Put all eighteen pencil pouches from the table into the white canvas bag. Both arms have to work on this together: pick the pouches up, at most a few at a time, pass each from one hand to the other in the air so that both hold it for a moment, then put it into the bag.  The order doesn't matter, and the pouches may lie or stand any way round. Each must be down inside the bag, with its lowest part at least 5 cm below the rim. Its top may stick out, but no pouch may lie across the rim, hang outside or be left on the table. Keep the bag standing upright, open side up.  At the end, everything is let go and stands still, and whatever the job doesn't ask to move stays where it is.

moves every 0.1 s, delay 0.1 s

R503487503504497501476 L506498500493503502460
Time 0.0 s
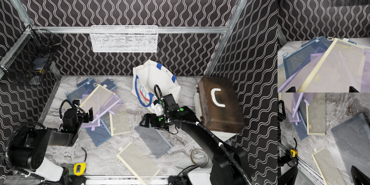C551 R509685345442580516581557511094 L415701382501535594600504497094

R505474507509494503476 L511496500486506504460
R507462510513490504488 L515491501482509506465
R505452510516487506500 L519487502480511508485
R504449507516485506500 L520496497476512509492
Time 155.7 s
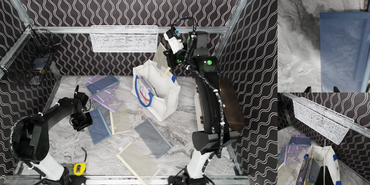C551 R526616401452543577581488557002 L424713353505600500587496549040

R492531508497502494499 L499523501503499503500
R493532509498502493499 L499519503503500502500
R493533509497502493499 L499519502503500502500
R493535510497501493499 L499520500
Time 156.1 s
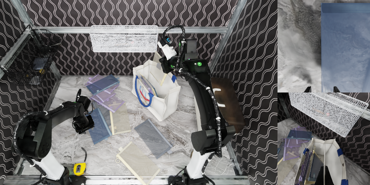C551 R524626403455550574581489557002 L423718354504600501586495550040

R493537511497501493499 L499520499
R492542513495501492499 L499516499
R491547514494501492499 L499515497
R492550514493501492499 L499515497500501503461
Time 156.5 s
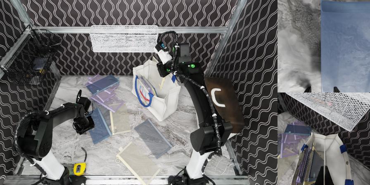C551 R522635405459556572582488557002 L424719354505600502586495550040

R493553512493501492499 L499515497500501503461
R494551511493501492499 L495515493498501504483
R493550511493501492499 L494515491497500504491
R493547510494500492499 L494501491497501504491
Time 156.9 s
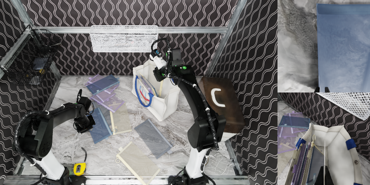C551 R520649408463564567582488556002 L425719355506600505586492550010

R494546509494500492499 L494487491497501504491
R495544507494500492499 L494474492497500504491
R495541506495500493499 L494461494497501504491
R496531503496500494524 L499451499
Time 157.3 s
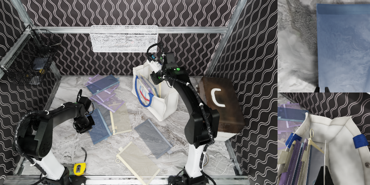C551 R518660411467570564582487556002 L424718354504600501587496550010

R497522501497499496524 L502446501
R498514500498499497517 L508452496506505501491
R498512499499499497500 L512461492510510502491
R501500492501498499500 L518468489514514502491
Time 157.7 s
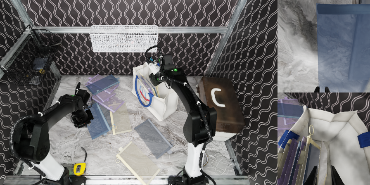C551 R518664412469571563582487556025 L425705356503600504587495548010

R504488485503498501500 L521472491517516502491
R507475478505497503500 L523475493519518503491
R508455474509497505500 L525476498521518503491
R506446471511496507540 L527475501523518502491
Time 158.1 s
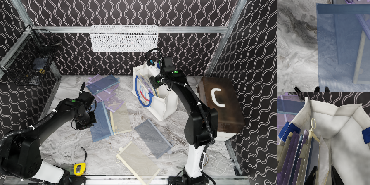C551 R518665408468572562581488557025 L432698351503599517594492533010

R506449469510496508540 L527474503524518502491
R503462464503494509526 L527473504525518502491
R500473461496492510506 L528472505525518501491
R497481457491490511500 L528471505525517501491
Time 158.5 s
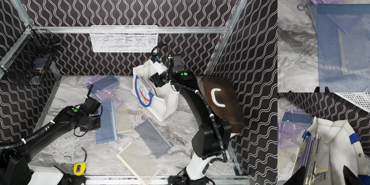C551 R520649400461563567581488558068 L441693348506594534599490512010

R495485452488489512500 L528470505526517501491
R493482449487489513500 L529469505526517500491
R492477446488490513500 L530469505526517500491
R492474445488490514500 L530467506526517500491
